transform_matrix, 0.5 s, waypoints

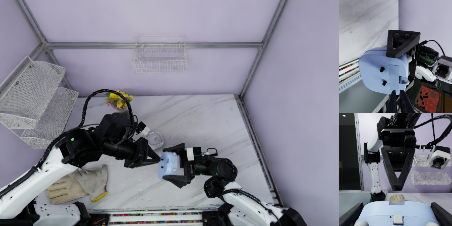R 133 -50 303, 0 96 26, 100 0 0, 89. L 133 -16 334, -3 -81 -59, -2 -59 81, 8. Camera -119 -52 889, 63 -2 -78, -2 -100 1
right matrix: -0.002 1.000 -0.003 0.133 -0.265 0.002 0.964 -0.050 0.964 0.003 0.265 0.303; gripper: 0.089
left matrix: 0.999 -0.018 -0.027 0.133 -0.033 -0.586 -0.810 -0.016 -0.001 0.810 -0.586 0.334; gripper: 0.008

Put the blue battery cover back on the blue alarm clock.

right matrix: -0.057 0.997 -0.061 0.136 -0.144 0.052 0.988 -0.058 0.988 0.065 0.140 0.267; gripper: 0.049
left matrix: 0.985 0.041 0.165 0.183 0.162 -0.523 -0.837 0.023 0.052 0.851 -0.522 0.368
